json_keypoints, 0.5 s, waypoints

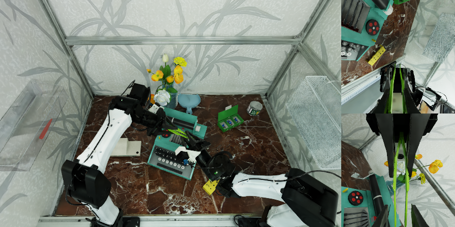R 294 16 240, 82 57 12, 26 -55 80, 33. L 304 68 275, -3 -82 -57, 26 -55 79, 20. Camera -79 74 873, 61 0 -79, 0 -100 0
{"right": {"points": [195.8, -52.1, 225.5, 286.7, 30.4, 219.1, 300.5, 1.3, 261.5]}, "left": {"points": [308.3, 167.3, 342.7, 309.3, 57.4, 290.6, 299.0, 79.5, 259.0]}}

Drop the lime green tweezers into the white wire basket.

{"right": {"points": [196.1, -52.2, 225.0, 291.2, 21.3, 232.7, 296.3, 10.3, 248.7]}, "left": {"points": [308.3, 167.3, 342.7, 309.4, 57.3, 290.6, 299.0, 79.7, 258.7]}}
